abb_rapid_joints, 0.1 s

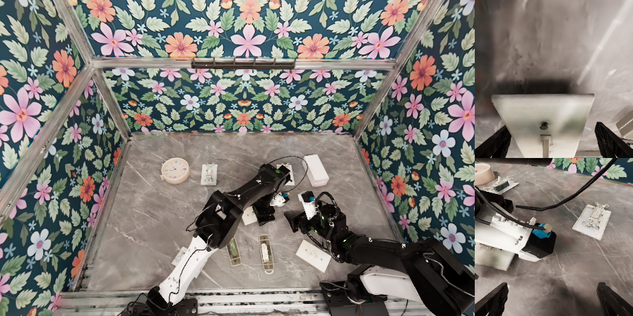R joints 24 70 8 33 -1 1, 281 -173 79, 79 37 -48, 42 -91 -1, 91. L joints -50 144 125 -79 -2 27, 301 -28 27, -5 16 -99, -97 -24 1, 86. Camera -108 106 923, 61 -8 -79, -11 -99 2
T_ROB_R: MoveAbsJ [24.5,70.2,8.4,33.1,-0.9,0.8], vmax, fine, tool0;
T_ROB_R: g_MoveTo 91.3;
T_ROB_L: MoveAbsJ [-50.2,143.8,124.8,-79.2,-2.0,26.7], vmax, fine, tool0;
T_ROB_L: g_MoveTo 85.9;

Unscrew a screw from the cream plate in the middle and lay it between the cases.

T_ROB_R: g_MoveTo 91.6;
T_ROB_L: MoveAbsJ [-49.4,142.8,129.3,-85.4,-2.7,26.1], vmax, fine, tool0;
T_ROB_L: g_MoveTo 86.7;
